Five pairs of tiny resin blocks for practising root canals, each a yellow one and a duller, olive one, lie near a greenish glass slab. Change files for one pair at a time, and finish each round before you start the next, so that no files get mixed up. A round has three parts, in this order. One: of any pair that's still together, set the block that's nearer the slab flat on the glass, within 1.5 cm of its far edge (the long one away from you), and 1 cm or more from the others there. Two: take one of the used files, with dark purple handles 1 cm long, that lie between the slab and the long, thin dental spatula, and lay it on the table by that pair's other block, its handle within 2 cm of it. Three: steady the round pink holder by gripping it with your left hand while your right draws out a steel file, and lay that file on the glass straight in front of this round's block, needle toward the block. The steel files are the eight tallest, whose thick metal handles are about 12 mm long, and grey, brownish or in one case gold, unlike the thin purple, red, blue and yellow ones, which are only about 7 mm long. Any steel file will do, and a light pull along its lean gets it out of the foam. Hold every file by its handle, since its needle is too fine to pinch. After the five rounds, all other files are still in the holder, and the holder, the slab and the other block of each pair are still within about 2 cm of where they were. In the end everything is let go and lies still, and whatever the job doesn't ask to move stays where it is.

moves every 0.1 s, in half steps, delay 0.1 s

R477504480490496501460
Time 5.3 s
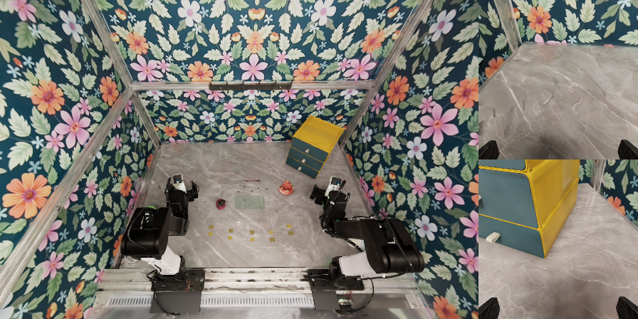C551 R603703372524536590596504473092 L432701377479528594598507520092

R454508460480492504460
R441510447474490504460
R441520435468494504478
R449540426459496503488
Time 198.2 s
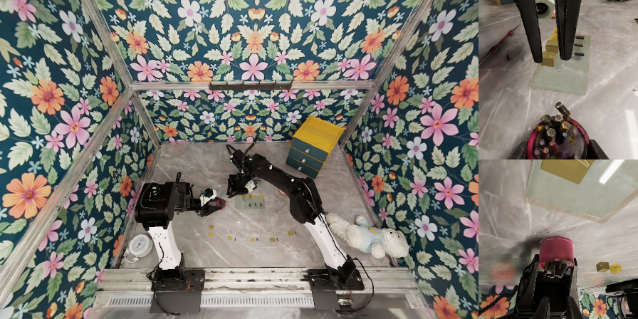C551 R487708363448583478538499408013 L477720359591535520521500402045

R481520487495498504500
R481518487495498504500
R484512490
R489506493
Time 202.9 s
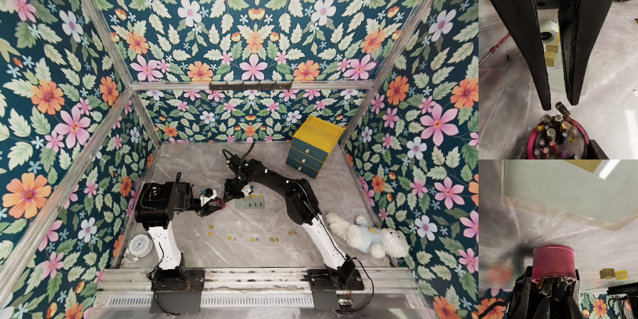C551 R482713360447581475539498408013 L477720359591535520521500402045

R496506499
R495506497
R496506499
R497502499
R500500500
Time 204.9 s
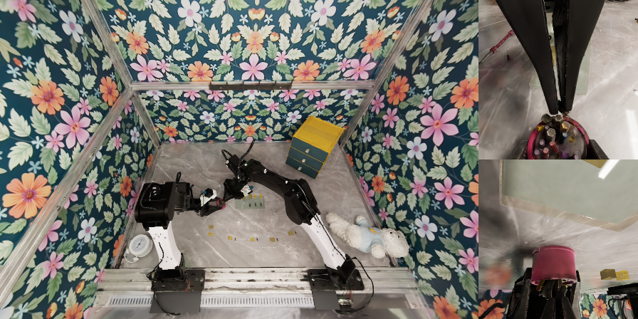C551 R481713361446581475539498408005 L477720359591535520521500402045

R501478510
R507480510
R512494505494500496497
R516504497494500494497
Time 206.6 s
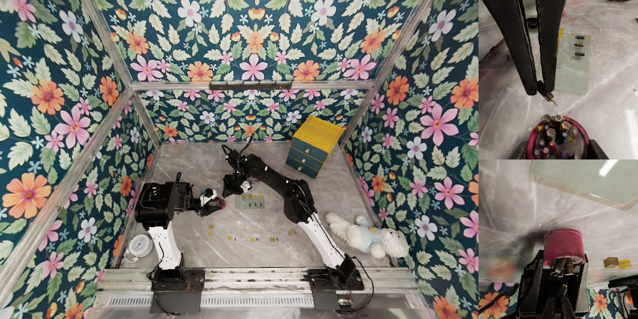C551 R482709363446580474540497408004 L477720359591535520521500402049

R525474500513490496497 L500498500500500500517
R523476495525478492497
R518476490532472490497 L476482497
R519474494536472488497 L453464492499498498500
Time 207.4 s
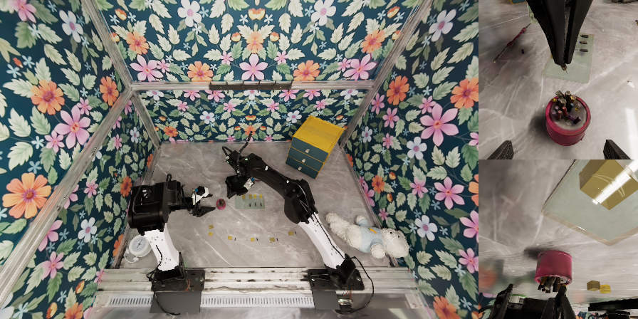C551 R487711363458588478556507417004 L468714359590537523525499403070

R513470500542472493497 L474450491488482516500
R514474504546470492497 L461480498479472521500
R518476503549466489497 L450488501477460526500
R514472506553462489497 L446486501477456526500
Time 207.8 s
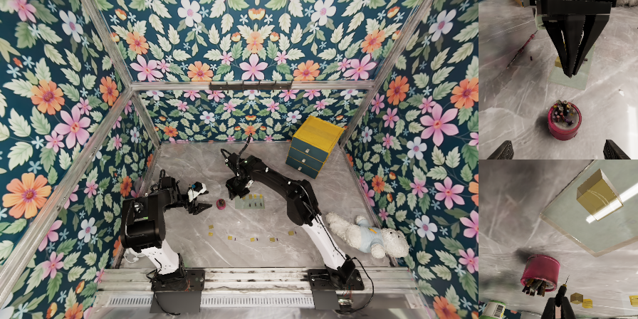C551 R491712361467593486569514429004 L464704357584546530535498406070

R513468508556462491497 L442486502479452526500
R514468510558462490497 L439488507480448523500
R514468512558462490497 L439488505481446521500
R514468517558462490497 L436486504485444519500
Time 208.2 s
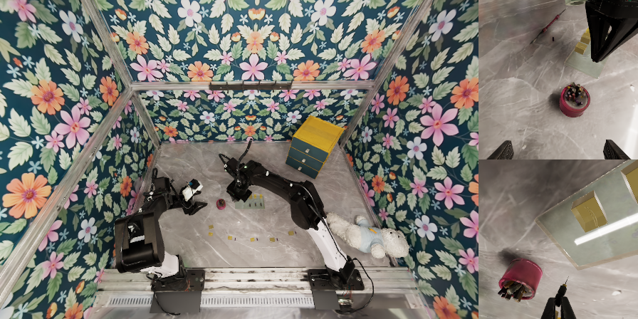C551 R494713359475597498583520448004 L457702356570558542555494416070

R512468517558462490497 L433484507488442516500
R512468519558462490497 L430482505492440515500
R512468517558462490497 L430484505495440512500
R511466520558462492497 L430484505499440511500
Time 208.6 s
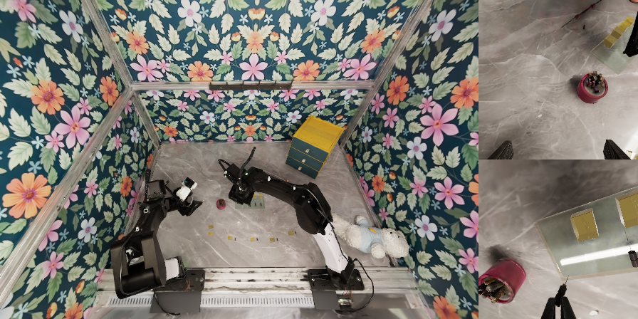C551 R497714358480598511592522467004 L451699355556564553572494431070

R509464520558462492497 L430486505501440510500
R507462521561462493497 L429484508505438509500
R505460522561462493497 L431484507507442508500
R503460522561462493497 L432482509508444506500
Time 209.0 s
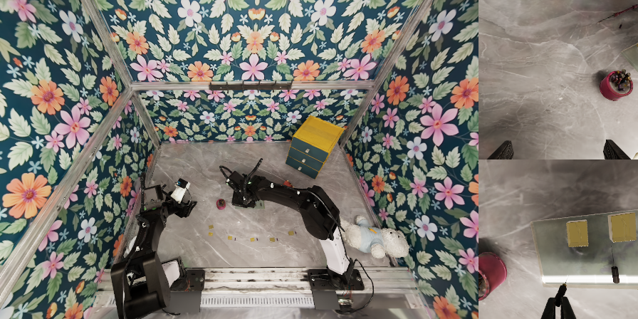C551 R501715357483595525598520490004 L444699354538567564588496452070

R502456525561464493497 L443482512508456506500
R502456525560464496497 L456482512508468506500
R504456524560464496497 L466484513506478506500
R503454522560464496497 L474486510506484506500
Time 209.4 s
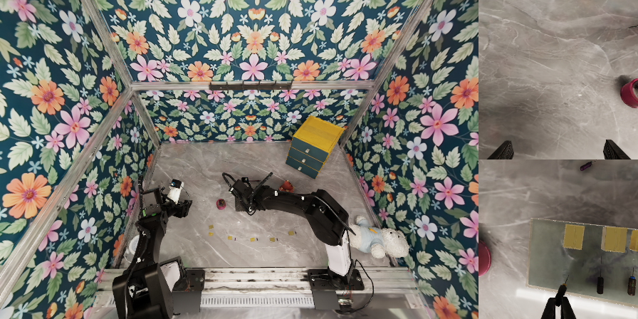C551 R505717356483589541598511516004 L438698353525567570595497469070

R499464523560464496497 L478486509506488506500
R497476522560466498497 L480484511508490506500
R490472522549476501497 L482484510508492506500
R485472524535488505497 L484484509508494504500
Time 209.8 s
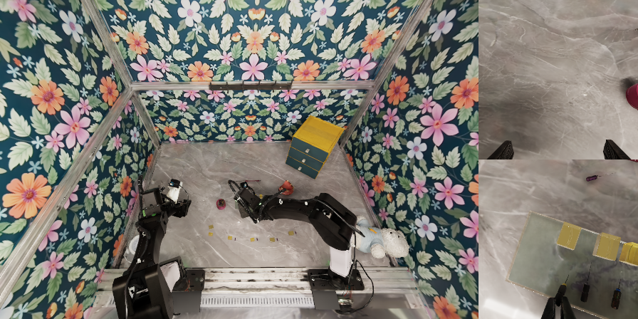C551 R508720355480583552594501534004 L437698354522567570596497472070

R476464529526496510497 L489490506505496503500
R480474523520502510497 L493494504
R488482516517502507497 L499496503
R494490513514504504497
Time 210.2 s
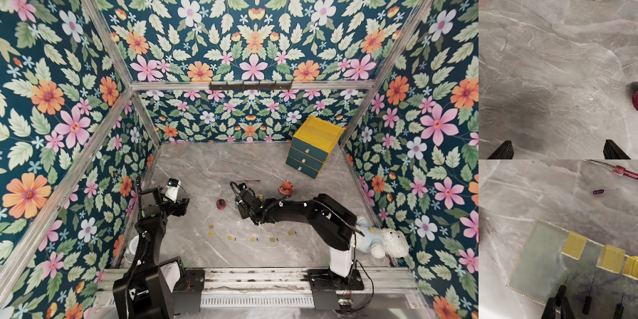C551 R506719357476579556592500539004 L435697355520566573597499474070

R495500510511504503497
R496504508509504501497
R498504507509504501497
R496498508509504503497
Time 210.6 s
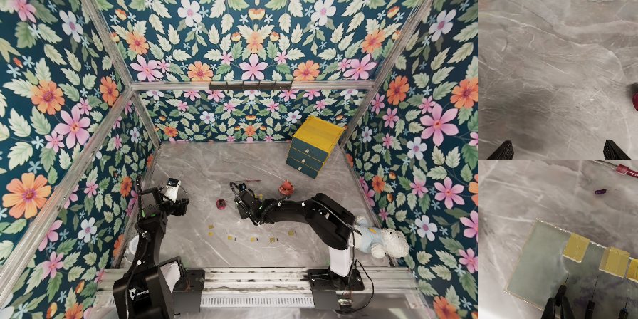C551 R506722357477579556592499539004 L435697355519566573597500475070

R495496510510506505497
R494496508509506503497
R496494508509506503497
R496492508509504503497
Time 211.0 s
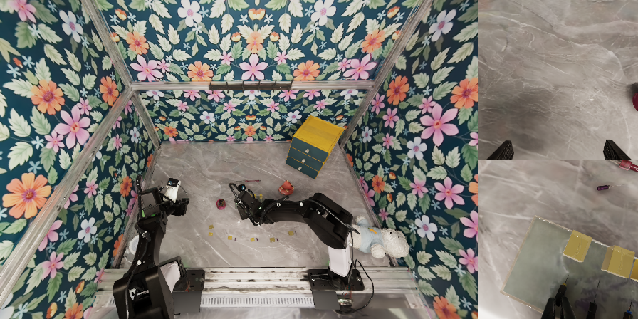C551 R506722357477579556592499539004 L435697355519566573597500475070

R496492508509504503497
R496492508509504503497
R496492508509504503497
R496492508509504503497
R497492505509504503497
R499494503507504502497
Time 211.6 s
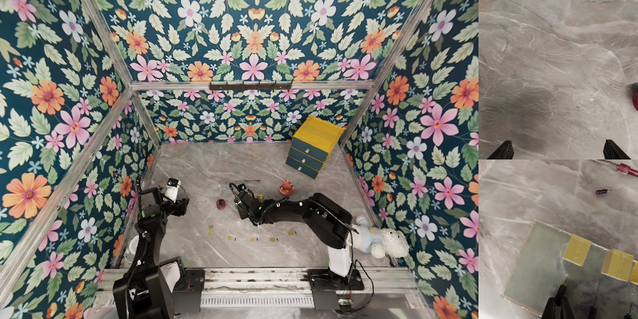C551 R505722358477578559592498538004 L435697355519566573597500475070

R501496502
R501494502
hold
hold
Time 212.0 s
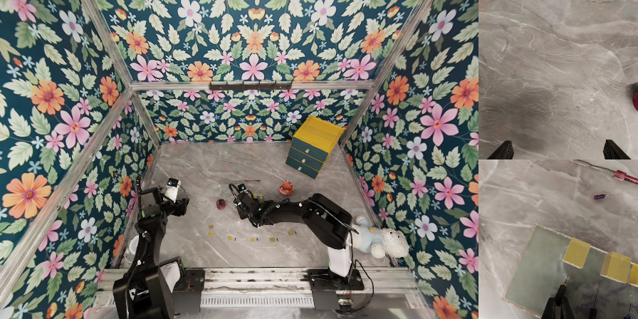C551 R505722358478576560593498537004 L435697355519566573597500475070

hold
hold
R500498500499500503527
R499498498499500503527
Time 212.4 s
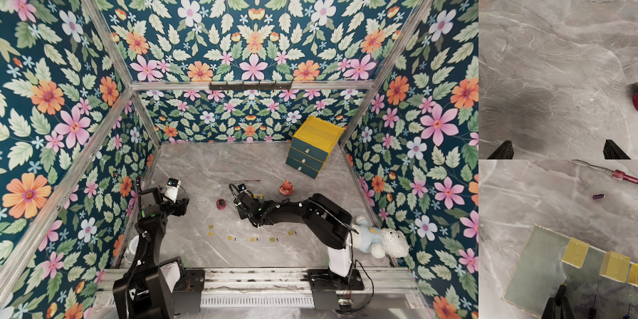C551 R505722358478576561593498537007 L435697355519566573597500475070

R500498500501500502519
R498496501
R498496501
R498494501
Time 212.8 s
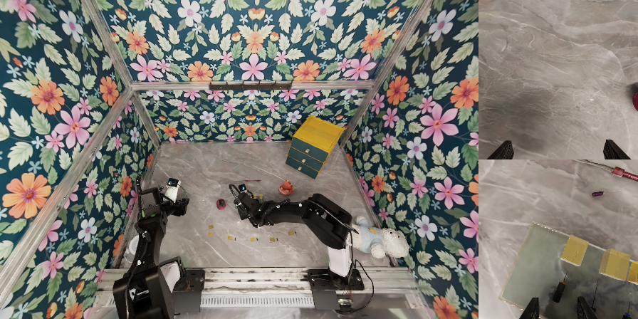C551 R505722358478576561593498537030 L435697355519566573597500475070

R498496501
R498494501
R500466500500498500500
R501438497
R506428504494486494500
R507428515492472488500
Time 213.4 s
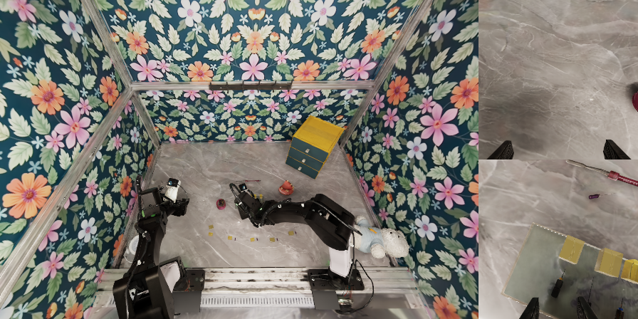C551 R506717358477576560593498537030 L435697355520566573597499474070

R507456517488460483500
R519486513486452475500
R519504507483446472500
R511504503483440474500
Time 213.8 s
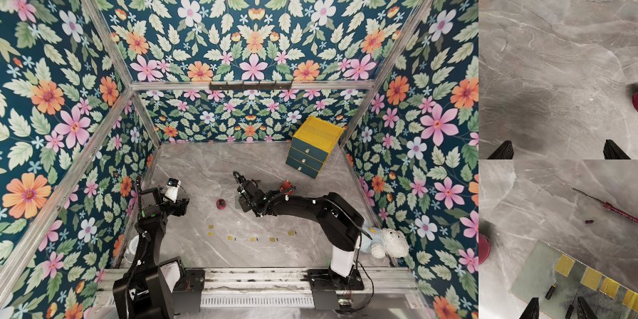C551 R507711362473581553585494552030 L435697355520566573597499474070

R508504504482440476500
R507510502481438474500
R510522499481438473500
R513528496478438471500
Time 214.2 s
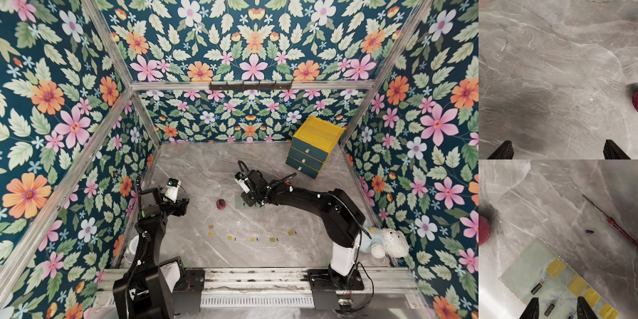C551 R508708365469584544571490570030 L435697355520566573597499474070

R517530493478438471500
R517526495478438471500
R517524495476438472500
R518524492476440472500
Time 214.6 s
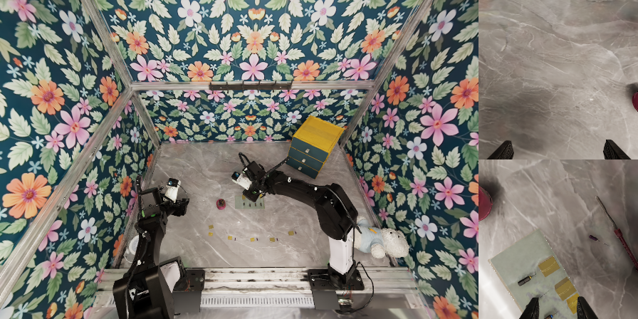C551 R509708368469591529547487588030 L435697355520566573597499474070

R522526489474440472500
R527528485474440472500
R527532485472440473500
R529536485472440473500
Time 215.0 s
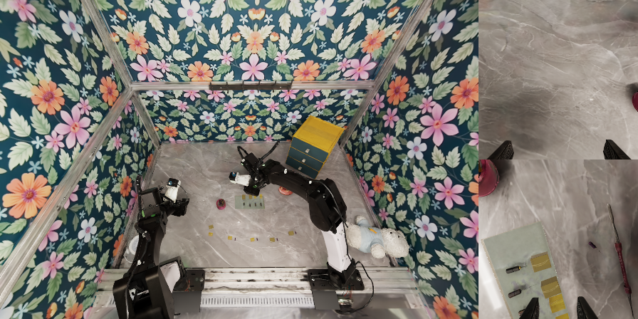C551 R510709371473594519525488596030 L435697355520566573597499474070

R525540479474454479500
R522542472478470484500
R519540469480482490500
R513536475484488495500
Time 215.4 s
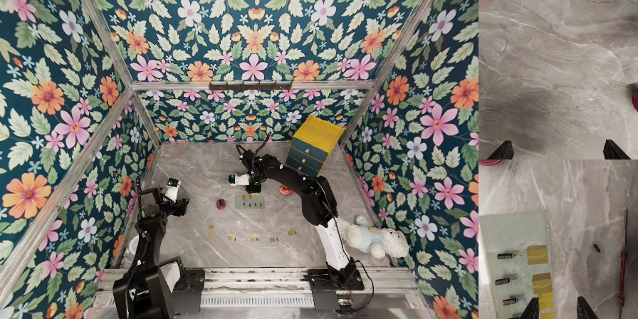C551 R512711372478597510506491599030 L435697355520566573597499474070

R510542478486492496500
R510542478484494497500
R508538480486494496500
R506528486487494498500
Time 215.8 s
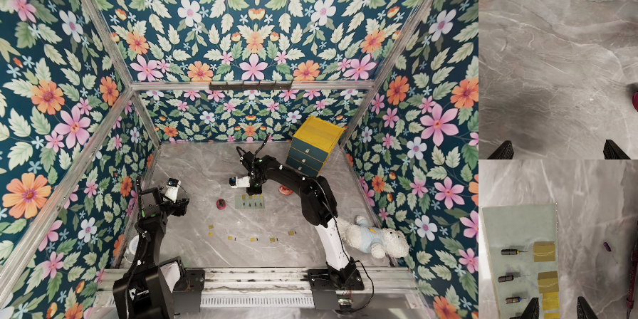C551 R513713371480598508504492600030 L435697355520566573597499474070

R505528484487496498500
R505528484487496498500
R505528484487496498500
R508524485489496497500
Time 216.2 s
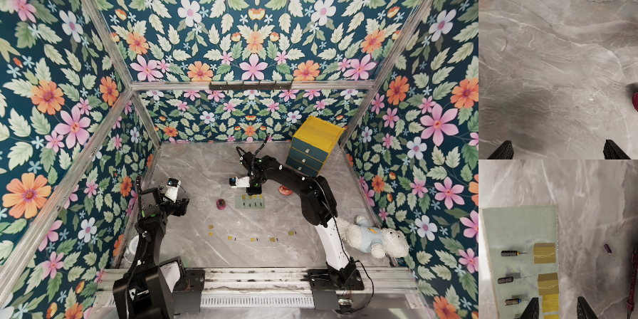C551 R512714371479598507503493600030 L435697355520566573597499474070

R507516489491498499500
R506506494
R504502494
R504502494
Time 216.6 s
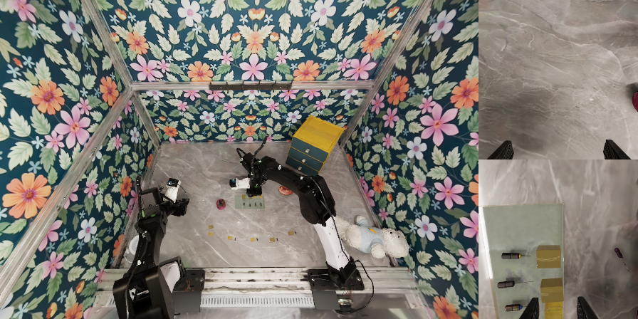C551 R513716370479598504502496600030 L435697355520566573597499474070

R503502495
hold
hold
hold
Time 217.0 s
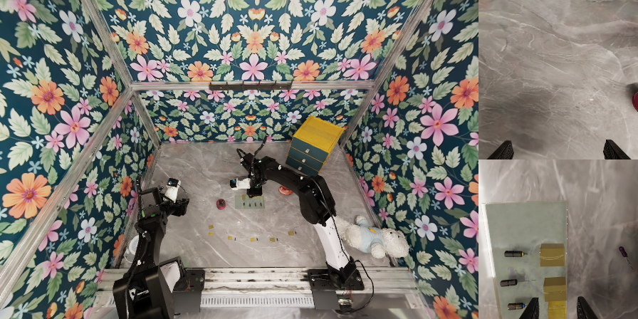C551 R513717369479598503502497600030 L435697355520566573597499474070

hold
R499500496
R498502492499498498500
R496508493
R495510497
R496512501
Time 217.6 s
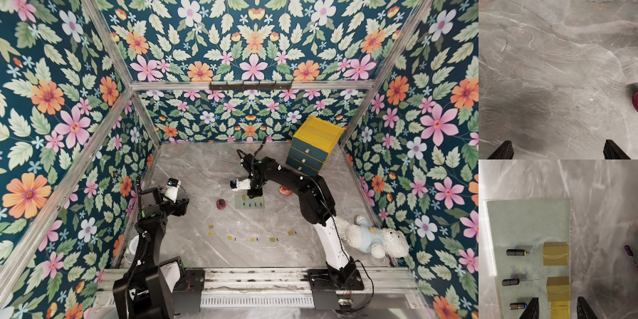C551 R514718368480598502502499600030 L435697355520566573597499474070

R494516502499500498500
R493516504
R492516507
R492512509
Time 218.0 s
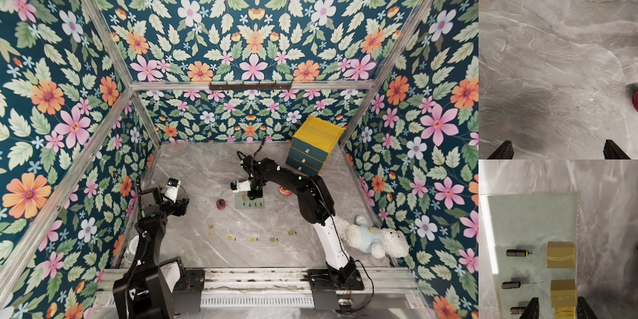C551 R514720368482598500502500600030 L435697355520566573597499474070

R492512509
R492510507
R492510507
R492512507
R496510506
R497508503
R497492503
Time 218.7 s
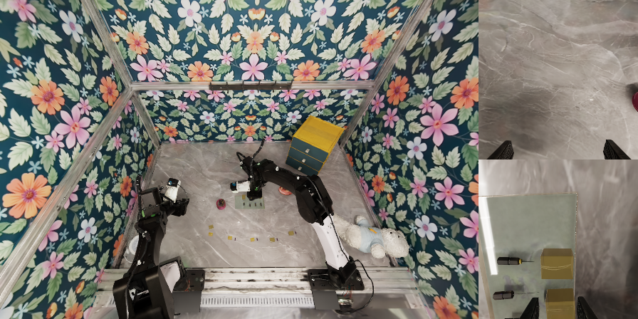C551 R514723368482598500502500600030 L435697355520566573597499474070

R497486503
R499486503
R499486503
R498486501
R498486501
R498486501
R499486503
R499488503
R499488503
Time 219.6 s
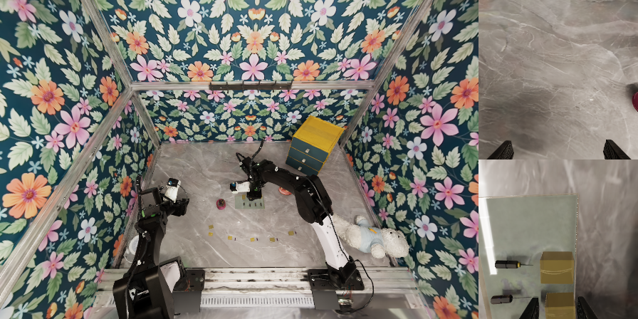C551 R513723368482598501501500600030 L435697355520566573597499474070

R501492502
R500496500
hold
hold
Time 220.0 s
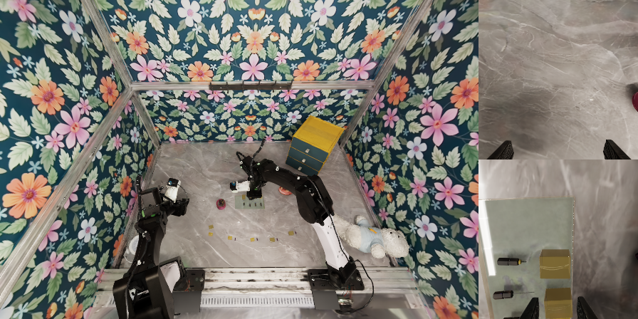C551 R513721369481598502502499600030 L435697355520566573597499474070

hold
R500502500499500498471
R500502500499500498471
R500502500497500499482
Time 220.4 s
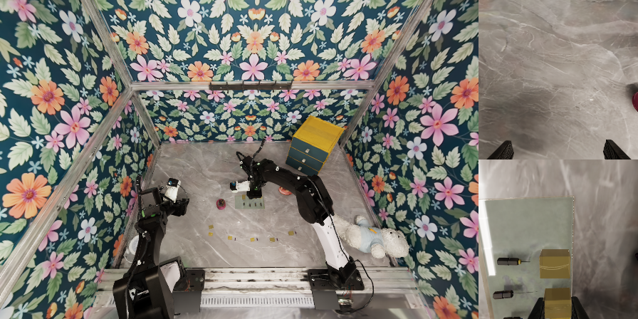C551 R513722369481598502502499600020 L435697355520566573597499474070

R500500500498500501482
R500502500498500501482
hold
hold
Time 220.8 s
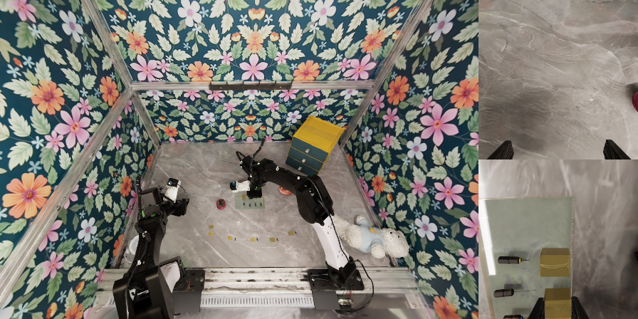C551 R513721369482598501502499600020 L435697355520566573597499474070

R499500498
R499498496497500499490
R495498497
R493500498
R493508498
R494518496497500499490
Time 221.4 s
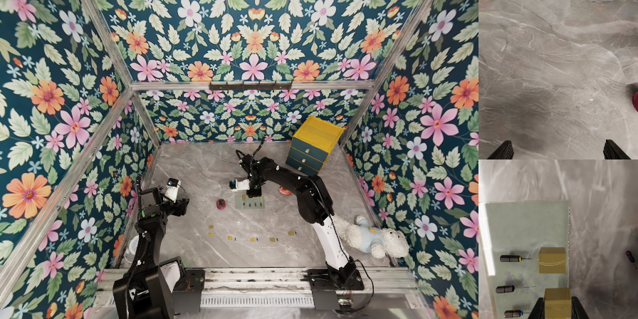C551 R513719369481598502501498600020 L435697355520566573597499474070

R496520495
R498522494
R499522496
R499522496
R499522496
R499522496
R499522496
R499520496
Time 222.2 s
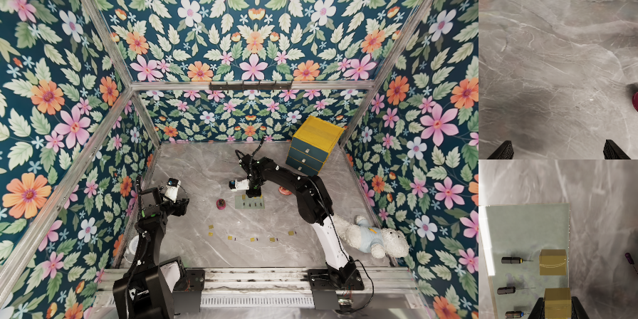C551 R512720369481598502501499600020 L435697355520566573597499474070

R499512498
R501506497
hold
R501502497
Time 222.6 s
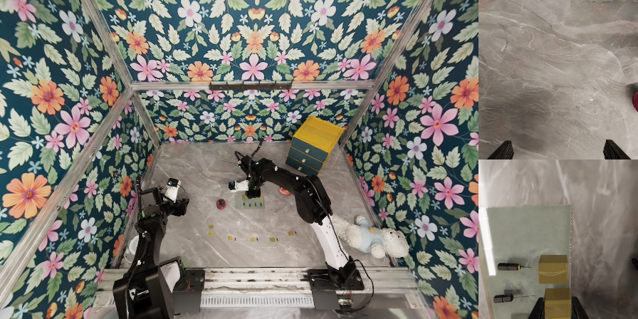C551 R512721369482598501502499600020 L435697355520566573597499474070

hold
hold
R501498497500500500516
R502500499500500500516
R501500497500500500514
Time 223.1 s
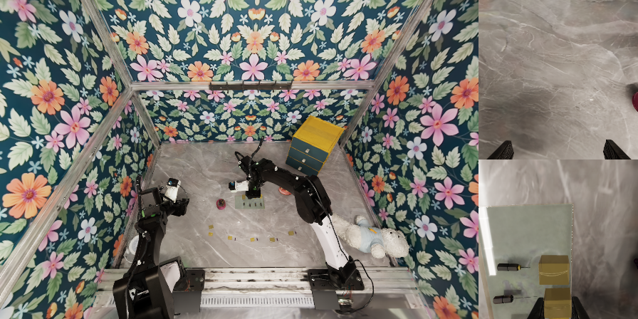C551 R512722369482598501502499600034 L435697355520566573597499474070

hold
R498496501
R499494503
R499494503
R499494503
R500464500
R502436499
R480426483501514502500
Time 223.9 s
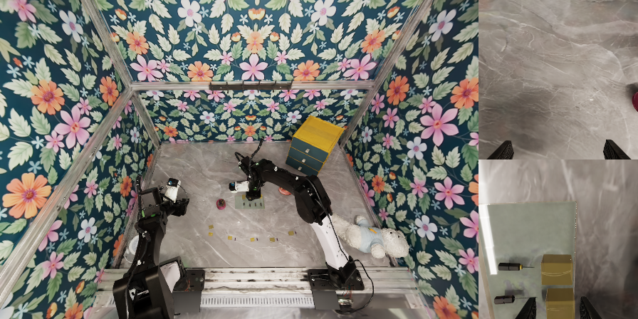C551 R513721368483598500502500600034 L435697355520566573597499474070

R459424469504530507500
R444442451504544507500
R440456444506552506500
R441472454509558508500
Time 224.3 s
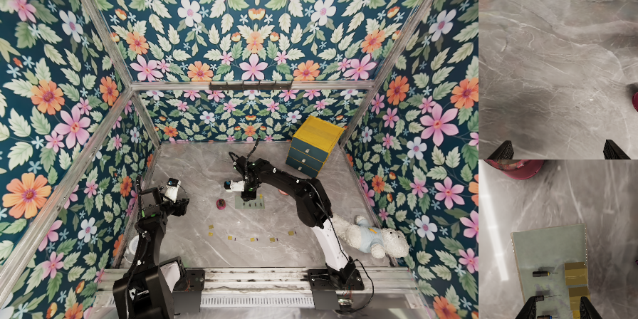C551 R504714360481598502515501599034 L435697355520566573597499474070

R444480463509564508500
R444480470511566509500
R441474473512568511500
R438472471514566512500
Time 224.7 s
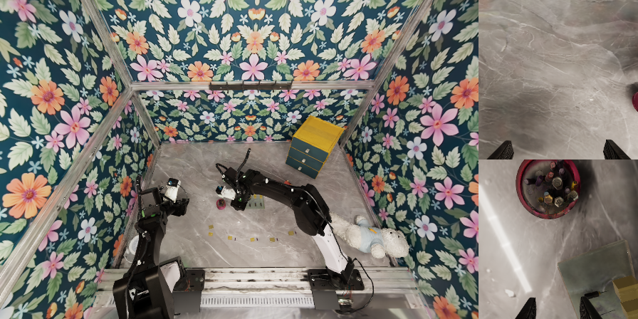C551 R496715352482598507538500593034 L435697355520566573597499474070

R438470470514566512500
R440474471514568512500
R443476472514568510500
R440476475514568510500
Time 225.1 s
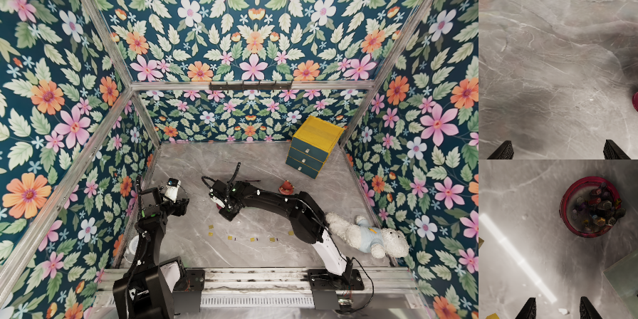C551 R486714342483597515561498579034 L435697355520566573597499474070

R438484478514568510500
R445500473510568505500
R455512472509566501500
R474512485508552499500
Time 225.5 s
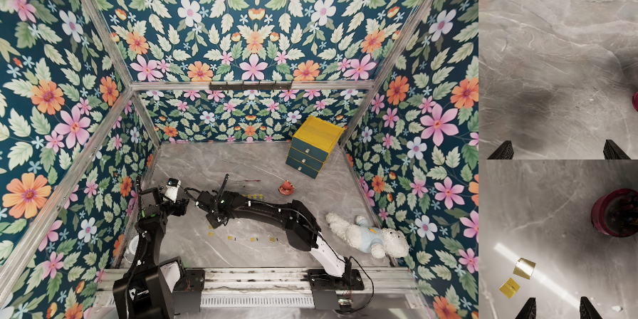C551 R473711334482595525583501556034 L435697355520566573597499474070

R483512493508546499500
R489512497508542498500
R483514499510538499500
R487516500510532497500
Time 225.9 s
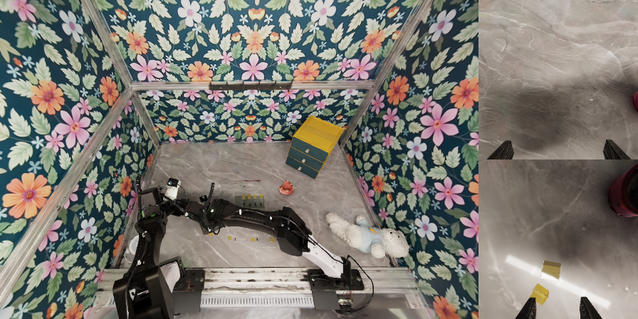C551 R469712330486595528591502541034 L435697355520566573597499474070

R496514499509524495500
R501514510509516495500
R506516519510512497500
R508518525510510497500
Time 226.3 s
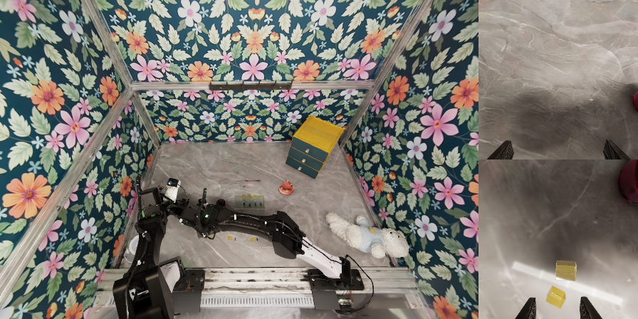C551 R466714328488595530595502532034 L435697355520566573597499474070

R509524527509508495500
R507526527510506497500
R505524528510504497500
R506524525510504497500
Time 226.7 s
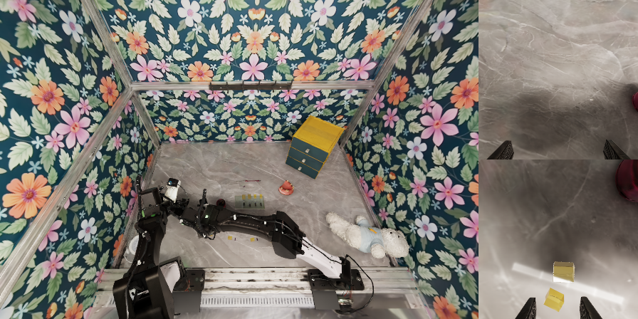C551 R467717328489595530595502531034 L435697355520566573597499474070

R504514524510504497500
R503512522510504497500
R503510522508504498500
R503510522508504498500
